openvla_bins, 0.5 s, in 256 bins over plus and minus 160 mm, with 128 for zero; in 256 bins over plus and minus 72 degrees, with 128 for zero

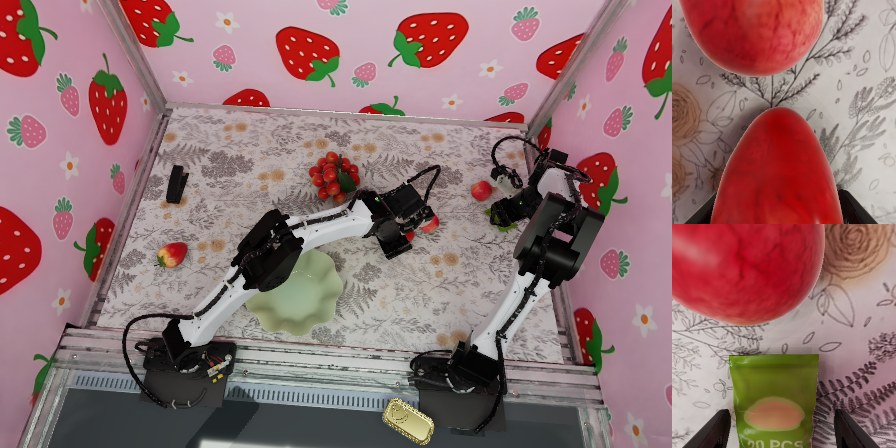R 454 -21 1076, -10 31 95, 91 -35 21, 67. L 153 41 1044, 30 28 91, 37 85 -38, 69. Camera 959, 1 -47 -88

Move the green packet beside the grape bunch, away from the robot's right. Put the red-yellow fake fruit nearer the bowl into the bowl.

128 128 129 128 128 128 132 129 127 127 128 128 128 139
